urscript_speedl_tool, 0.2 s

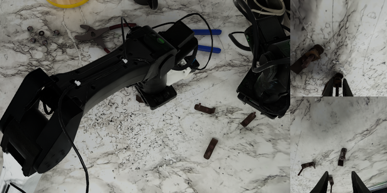R 233 780 267, -1 100 0, 82 1 -58, 37. L 6 835 308, 0 100 0, 51 0 -86, 14. Camera 858, -1 94 35, 100 1 0

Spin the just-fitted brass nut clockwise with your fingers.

speedl(in_tool([0.000, 0.000, 0.000, 0.00, 0.00, 0.00]), a=5) # right
rq_move(147) # right
speedl(in_tool([-0.001, -0.003, 0.003, -0.03, -0.01, 0.14]), a=5) # left
rq_move(217) # left
